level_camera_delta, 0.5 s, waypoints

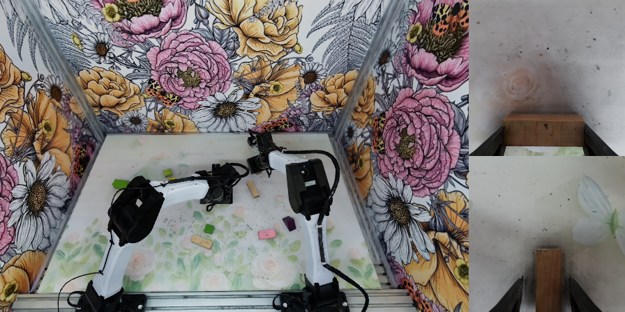R 94 863 676, -22 85 49, 91 0 41, 48. L -64 864 518, 0 91 42, 100 0 2, 75. Camera 884, 0 76 65, 100 0 0

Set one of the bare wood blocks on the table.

R500502498500500500494 L499502498499500500465
